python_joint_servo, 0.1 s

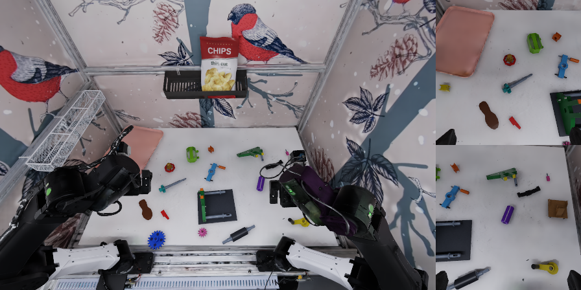R joints 48 51 91 -96 33 36, 151 -271 356, 71 1 -71, 3 -100 2, 96. L joints -55 62 94 -90 -36 -44, 188 209 361, 72 0 -70, -1 -100 0, 97. Camera -127 -58 881, 64 0 -77, -1 -100 -1
right.servo_j([0.846, 0.887, 1.590, -1.676, 0.577, 0.633])
right.gripper.move(0.096)
left.servo_j([-0.959, 1.090, 1.641, -1.575, -0.626, -0.769])
left.gripper.move(0.097)

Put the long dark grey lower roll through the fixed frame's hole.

right.servo_j([0.720, 0.869, 1.508, -1.628, 0.418, 0.268])
right.gripper.move(0.092)
left.servo_j([-0.959, 1.090, 1.641, -1.575, -0.625, -0.769])
